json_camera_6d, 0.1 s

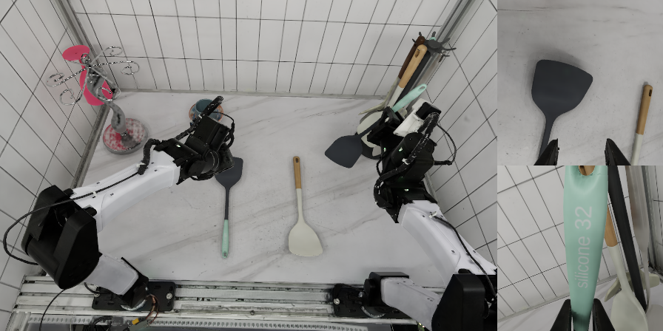R 351 -130 745, 17 -84 52, 91 33 24, 13. L -73 -11 834, 23 0 97, 89 -41 -21, 35. Camera 850, 2 -54 -84
{"right": {"position": [0.351, -0.130, 0.745], "rotation": [0.368, -0.438, -0.820, 0.915, 0.328, 0.236], "gripper": 0.013}, "left": {"position": [-0.073, -0.011, 0.834], "rotation": [-0.401, -0.912, 0.092, 0.886, -0.411, -0.215], "gripper": 0.035}}

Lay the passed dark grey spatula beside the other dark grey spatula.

{"right": {"position": [0.343, -0.128, 0.753], "rotation": [0.556, -0.260, -0.790, 0.781, 0.490, 0.388], "gripper": 0.000}, "left": {"position": [-0.020, -0.045, 0.828], "rotation": [-0.555, -0.823, 0.124, 0.731, -0.554, -0.399], "gripper": 0.036}}
